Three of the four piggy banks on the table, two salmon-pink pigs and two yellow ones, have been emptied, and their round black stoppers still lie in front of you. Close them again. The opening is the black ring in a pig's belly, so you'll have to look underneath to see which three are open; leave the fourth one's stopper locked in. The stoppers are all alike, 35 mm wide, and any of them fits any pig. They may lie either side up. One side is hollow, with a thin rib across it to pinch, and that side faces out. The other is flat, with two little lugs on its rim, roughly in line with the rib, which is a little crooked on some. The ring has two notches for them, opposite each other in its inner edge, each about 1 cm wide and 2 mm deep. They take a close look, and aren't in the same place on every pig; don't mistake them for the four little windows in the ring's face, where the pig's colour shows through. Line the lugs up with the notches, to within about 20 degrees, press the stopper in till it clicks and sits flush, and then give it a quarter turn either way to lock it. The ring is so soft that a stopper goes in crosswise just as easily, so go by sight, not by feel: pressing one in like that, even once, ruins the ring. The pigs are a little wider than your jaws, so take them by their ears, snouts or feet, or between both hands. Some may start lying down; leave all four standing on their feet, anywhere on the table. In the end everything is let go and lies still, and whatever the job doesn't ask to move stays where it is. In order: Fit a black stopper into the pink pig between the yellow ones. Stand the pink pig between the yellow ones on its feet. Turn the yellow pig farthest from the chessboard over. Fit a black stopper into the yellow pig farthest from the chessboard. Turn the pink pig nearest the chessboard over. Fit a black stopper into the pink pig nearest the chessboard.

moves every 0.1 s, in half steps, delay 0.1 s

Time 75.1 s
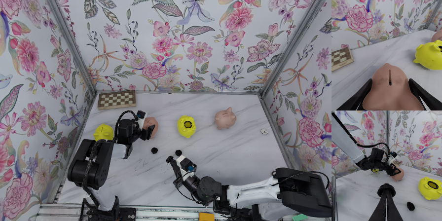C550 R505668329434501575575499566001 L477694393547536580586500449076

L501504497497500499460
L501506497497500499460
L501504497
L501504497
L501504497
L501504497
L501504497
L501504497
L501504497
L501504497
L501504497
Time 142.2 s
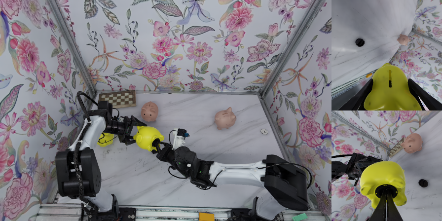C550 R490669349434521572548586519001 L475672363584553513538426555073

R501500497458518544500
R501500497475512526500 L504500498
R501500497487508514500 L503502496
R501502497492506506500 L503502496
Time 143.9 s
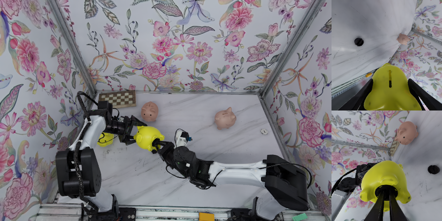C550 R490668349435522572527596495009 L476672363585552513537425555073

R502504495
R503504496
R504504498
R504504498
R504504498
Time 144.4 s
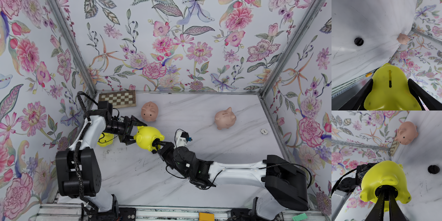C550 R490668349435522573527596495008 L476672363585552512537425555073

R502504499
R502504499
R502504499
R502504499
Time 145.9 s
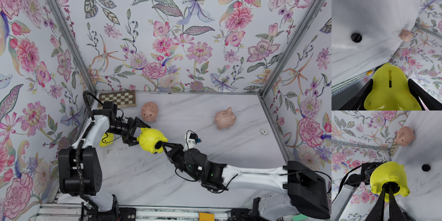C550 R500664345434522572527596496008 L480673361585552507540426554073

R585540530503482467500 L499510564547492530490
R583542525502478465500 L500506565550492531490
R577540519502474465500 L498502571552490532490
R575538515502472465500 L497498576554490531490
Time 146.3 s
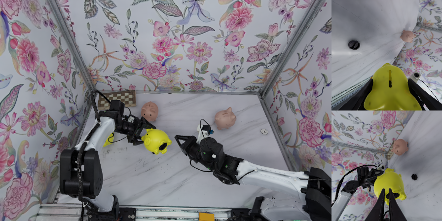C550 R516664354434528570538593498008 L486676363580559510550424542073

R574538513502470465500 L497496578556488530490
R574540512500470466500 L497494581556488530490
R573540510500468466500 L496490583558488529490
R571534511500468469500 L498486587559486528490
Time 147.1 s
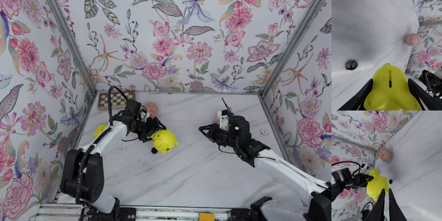C550 R542668367435544562560580506008 L495682369569569522566428519073

R564528514501466472500 L499472595565488525490
R565530512500468473500 L499470598565488525490
R565526513500468473500 L500470599566488522490
R565522513501468475500 L500474599564486523490
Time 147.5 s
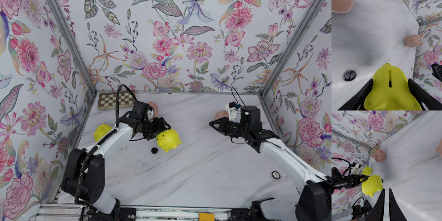C550 R555669374436552556569571513008 L500682372563571531574432504073

R566522515501468475500 L500478601563486522490
R565524513499468476500 L502478600561486522490
R565526512499468476500 L500472601563486522490
R566526511499468476500 L501468603565486521490
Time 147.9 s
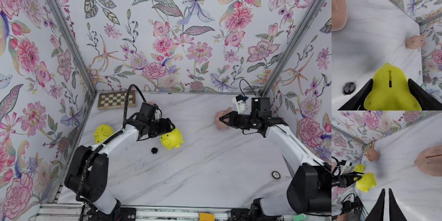C550 R568670381438559552576562520008 L505685376558571540580440491073

R566526511498470479500 L503464602566486520490
R566524511498470479500 L503462602566484518490
R566524511496470479500 L502460600566484518490
R566524511496470479500 L503458602566484518490
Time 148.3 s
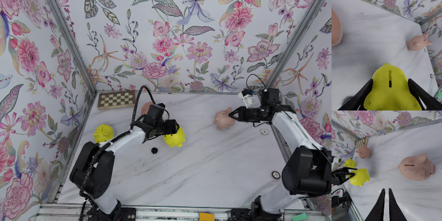C550 R582671389443567547582549530008 L510687381552569550585453477073

R566524511496472479500 L503454602565484516490
R568526510494474480500 L503452602565484516490
R571528511493474479500 L502448600566484515490
R574530512493476479500 L505440601567484513490
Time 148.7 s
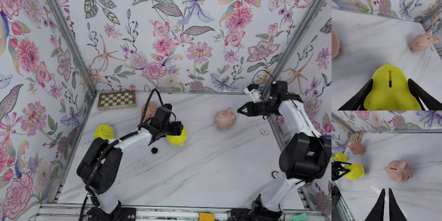C550 R594671395446572543583539540008 L515691384548566558588466467073

R547530496490480485500 L511436605573486514490
R519528481489486492500 L516436609576486517490
R497526472487490497500 L518444610579486518490
R494520476489494501500 L516454609576484517490
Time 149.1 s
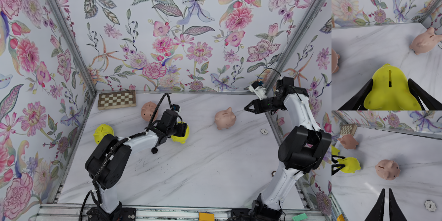C550 R602673398449576541584532544008 L521692389545560566588481457073

R494520480490496503500 L499454598564482510490
R495518482490496503500 L481470584549478504490
R494516485492496502500 L469484570536476500490
R494516489493498504500 L462494567530474498490
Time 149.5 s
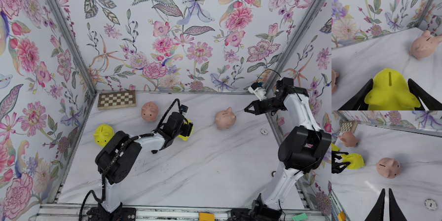C550 R601673396449577538583533545008 L528691394546548574586495450073

R496514493495498503500 L457498560524474499490
R498512496 L454506555521474501490
R497506499 L451514553517474502490
L450520551515474503490
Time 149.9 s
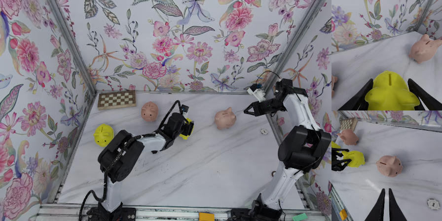C550 R601675395448578536582534545008 L529691395547543577586495449073

L449526549513474504490
L448534547512474505490
L447538545510476506490
L446540544508476507490
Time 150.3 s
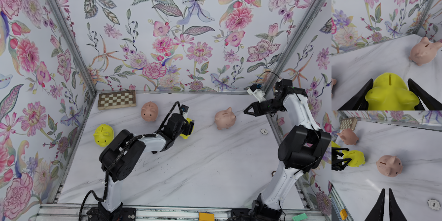C550 R601675395448578535582535545008 L530690397548538579586495450073

L444540540505476509490
L444540540503476510490
L443542538503476510490
L443542538503476510490
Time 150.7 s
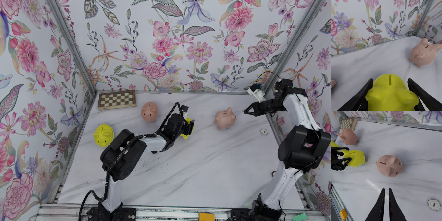C550 R601675395448578535582535545008 L530690397548537579586495450073

L443542538503476510490
L444542536501476511490
L445542528498476514490
L443542525495478516490
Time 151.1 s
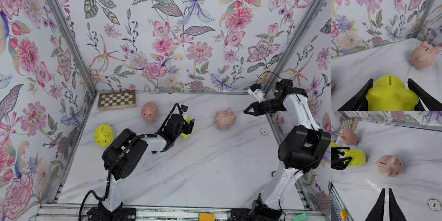C550 R601675395447577535582535545008 L530690398549533581586494450073

L443544525495478516490
L443544525495478516490
L443544525495478516490
L443544525495478516490
L442544523493478517490
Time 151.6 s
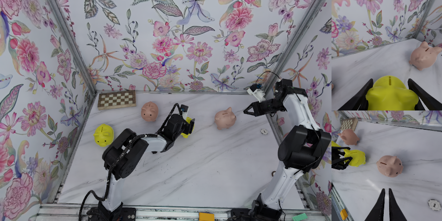C550 R601675395447577535582535545008 L530690399549533581586494450073

L442544523493478517490
L442544523493478517490
L500500500500500500490
L500500500
L496504502
L495504503
L495504503
L495504503
L495506503
L495504503
L495504503
L495504503
R500500500500500500540 L491500491508498498490
R500500500500500500540 L486496482517498494490
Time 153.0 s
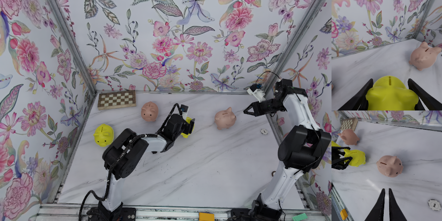C550 R601675395447577535582535545026 L530689398550531581586494449073

R500500500500500500523 L484494474526498489490
L484490472530498489490
L485492472530496489490
L487492475527494491490
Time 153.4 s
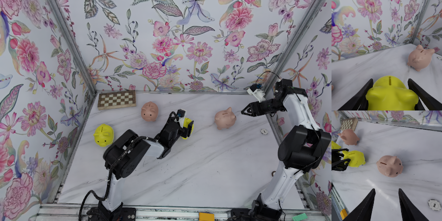C550 R601675395447577535582535545048 L528689395553518583585494447073

L490494480522494491490
L492494484521494493490
L493496486520494494490
L494498485518494495490
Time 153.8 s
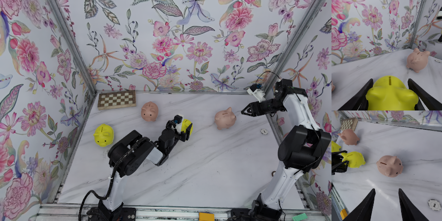C550 R601675395447577535582535545048 L526689391553505585585495447073

L494498485518494495490
L497498490512496498490
L500498496507496501490
L502498499504496503490
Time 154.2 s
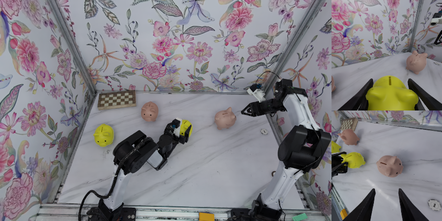C550 R601675395447577535582535545048 L525689389553497585585495447073

L504498500503496505490
L504500500501496506490
L503500501501496506490
L503500501500496504490
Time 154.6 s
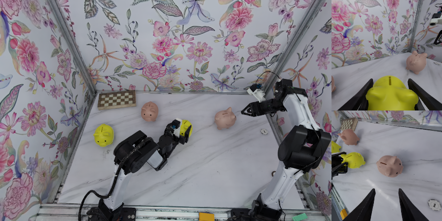C550 R601675395447577535582535545048 L525689389553496585585496447073

hold
L500498504
L500498504
L500498504
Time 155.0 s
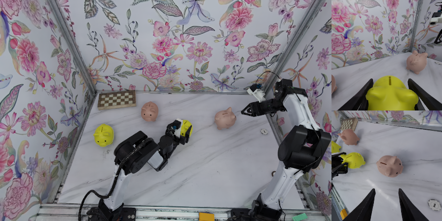C550 R601675395447577535582535545048 L525689389552496585585498448073

L500498504
hold
R496510505499502498500 L499498503498498501522
R490522507499506498500 L499498503498498501522
R489532510499506498500 L499498503500500500519
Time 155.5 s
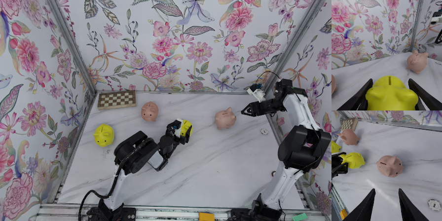C550 R601676395447577536582535545048 L525694389550504587587501450092

R484532513 L504464500509504486500
R485524519504502495500 L506448499513504482500
R488526520506502495500 L506448499513504482500
R488534520504502495500 L506450499513504482500
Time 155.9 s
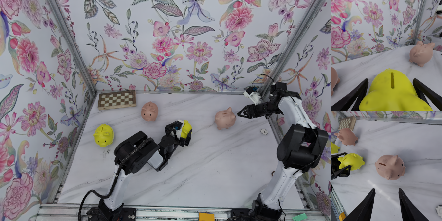C550 R597682396447577535582537544048 L524696389549507587587502450093

R486540521503502494500 L504450500514504484500
R491528518503502494500 L504452500512504485500
R494530519502504495500 L504460500511502487500
R496532518502504495500 L504468500509502491500
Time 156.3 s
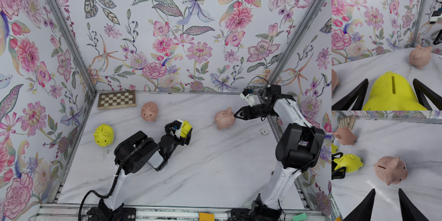C550 R595685398446576536582536545048 L524694389550503587587500450093

R495536516499504494500 L504476500506502495500
R495532512499502494500 L504486500
R497528513499502494500 L504492498
R498526510 L502496499
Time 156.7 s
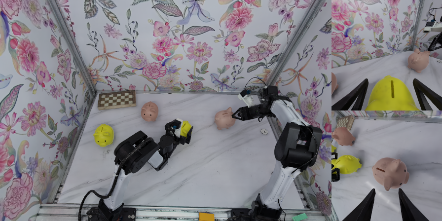C550 R593688399447576537582536544048 L525691389551498586586498449093

R498528510
R496532509
R494532510
R497528508
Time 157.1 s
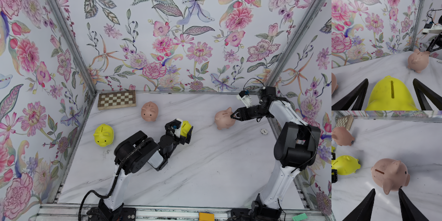C550 R592690400447576537582536545048 L525691389551498586586498449093

R501522506
R504516507
R505516504
R505516504
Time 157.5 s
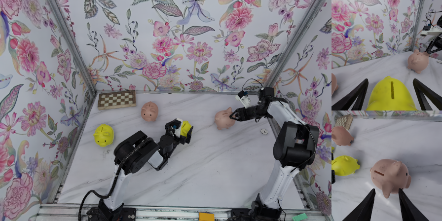C550 R592692401447576537582536544048 L525690389551498586586498449093

R504514503
R503510501
R502504499
hold
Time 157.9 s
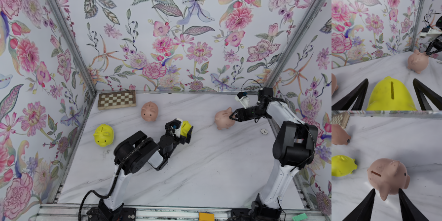C550 R592693401449578537583534543048 L525690389551498586586498449093

hold
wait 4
R495498498501500502494
R492496497501500502494
R492494497501500502488
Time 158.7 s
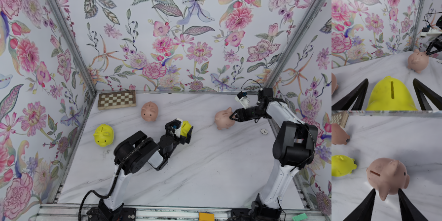C550 R592694401449578536583534543045 L525690389551498586586498449093

R496490500503500501488
R496488500503498501488
R495488498503498501488
R495488498501498502488
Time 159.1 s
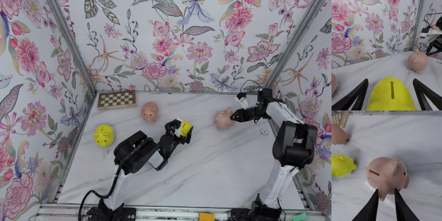C550 R592695401449578536583535543029 L525690389551498586586498449093

R497490499501500502488
R498492501502500499488
R501494502502500499490
R504494503503500496491
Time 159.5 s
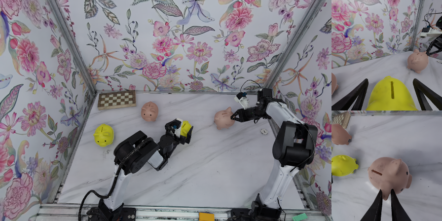C550 R591694400447577536583536543016 L525690389551498586586498449093

R504494503501500497494
R504494503501500497494
R504494503501500497504
R504494503
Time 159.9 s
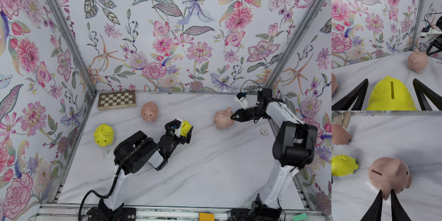C550 R591694400448577536583536543016 L525690389551498586586498449093

R504494503
R504494503
R503496501
R501496502
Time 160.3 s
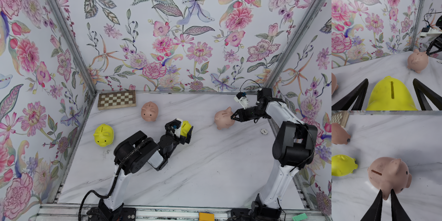C550 R591694400449578536583535543015 L525690389551498586586498449093

R501496502
R501496502
R501496502
R499496503
R498496501
R498496501
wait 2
R496470502503504501500
R495444503501510502500
R493440504501524502500
R491444505503538501500
R487466505501548502500
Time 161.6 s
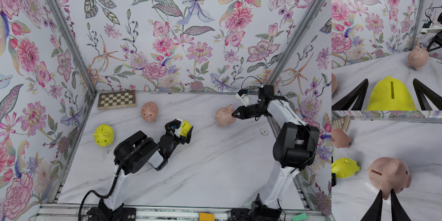C550 R591688401451578540585534539015 L525690389551498586586498449093

R488488506498552501500
R493504513496556502500
R498504517498560501500
R501498520500562500500
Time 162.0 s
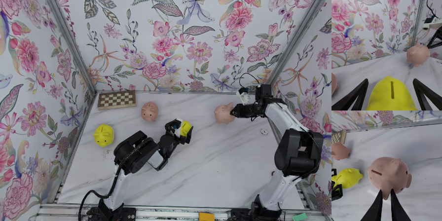C550 R588684400460578548592535520015 L525690389551498586586498449093

R502490521504562500500
R503486523506562499500
R506488520506564499500
R506490520506564499500
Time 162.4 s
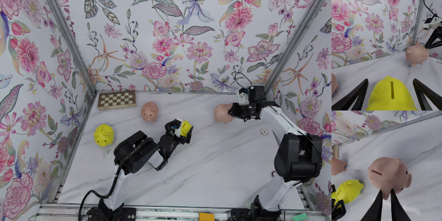C550 R585684402473579555594534497015 L525690389551498586586498449093

R507492519506564499500
R511506517506562499500
R513518516506558499500
R517530511505546497500
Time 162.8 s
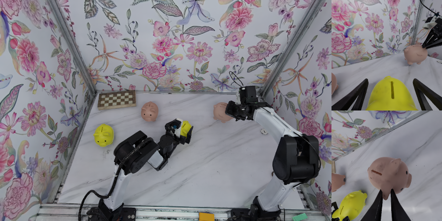C550 R583684403487579559590534474015 L525690389551498586586498449093

R520532512507532496500
R520532512507522496500
R515526512507516496500
R514524513505514497500
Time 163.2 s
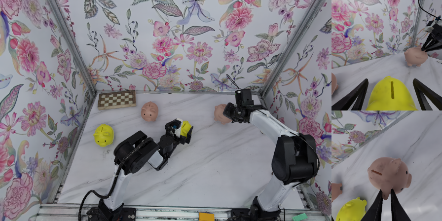C550 R584688403495579561587534464015 L525690389551498586586498449093

R511526512505512497500
R510532511505510497500
R511538508503508496500
R509540509503508496500
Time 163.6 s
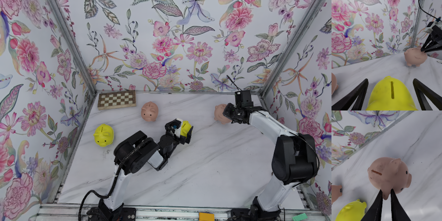C550 R584689403495578562586535463015 L525690389551498586586498449093

R510532511503508496500
R510530511503510496500
R509528509501508497500
R510528506501508497500
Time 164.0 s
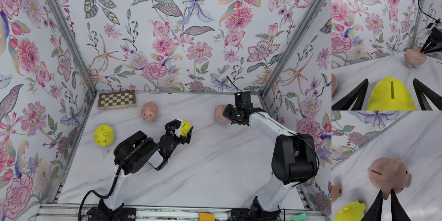C550 R584690404495578563586535463015 L525690389551498586586498449093

R510528506500508496500
R510528506500508496500
R509524504498508496500
R505514504501506497500
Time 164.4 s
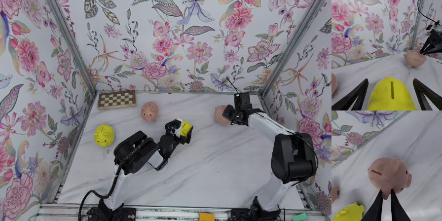C550 R585692404497578562586534461015 L525690389551498586586498449093

R502502504
hold
hold
hold
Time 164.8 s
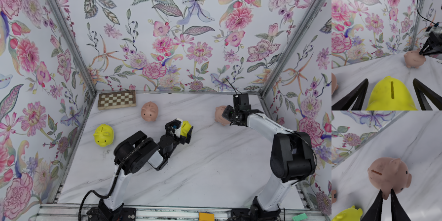C550 R586693404499578563585534460015 L525690389551498586586498449093

hold
hold
R499500498498498501535
R499500498498498501535
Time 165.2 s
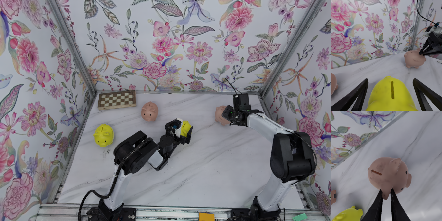C550 R586693405499577563585534460021 L525690389551498586586498449093

R499500498498500501521
hold
hold
hold
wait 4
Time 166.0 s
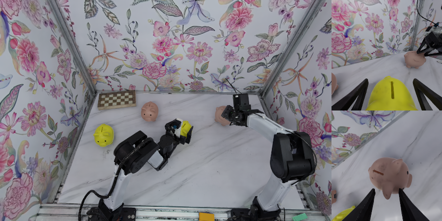C550 R586693404499578563585533460049 L525690389551498586586498449093

hold
hold
hold
hold
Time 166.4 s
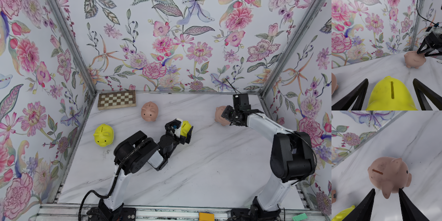C550 R586693404499578563585533459049 L525690389551498586586498449093

hold
hold
hold
R501472484500498500540 L489476479
R501444468500498500540 L479454455
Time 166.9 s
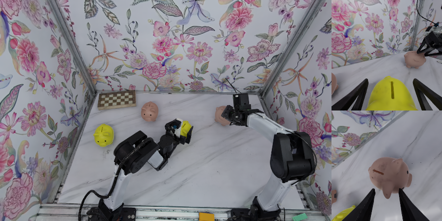C550 R585693404499578562585533459058 L525690389551498586586498449093

R503418458504494500525 L463444438494498501500
R506394454512490498500 L458448432488498502500
R509414470521478493500 L458490450471492508500
R514450484524466490500 L456534467455488514500
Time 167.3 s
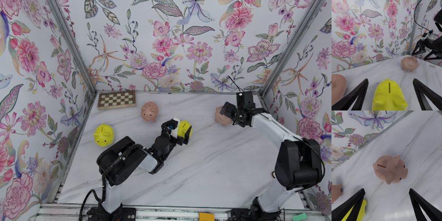C550 R585683399497577564586535462092 L520676380551496586586497449093

R517490494525460487500 L459570481443486520500
R518510500525456487500 L457594482436486524500
R511500508531452486500 L455600483434486525500
R508482516538448487500 L454592481433484523500
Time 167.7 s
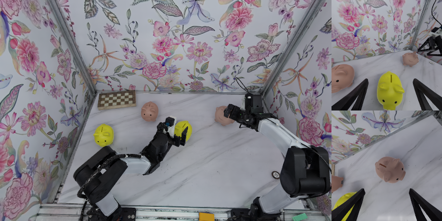C550 R588683397489572568592534479092 L515677377547515587588491454093

R507474519543448487500 L455580483437484521500
R506474517545448486500 L451570485439482520500
R503480514542448485500 L446570483439482520500
R502486512542446485500 L444572479437482521500
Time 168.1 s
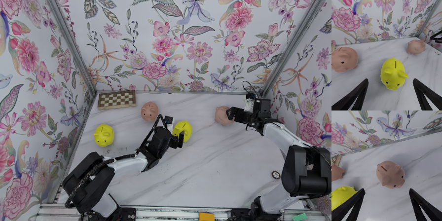C550 R591683400477562575595531504092 L511683375539541582592488462093

R502494512540446486500 L446570474436482520500
R502506508537446485500 L449566470438484519500
R500510504536446486500 L449564466438484519500
R499506503536446486500 L448566464436484520500
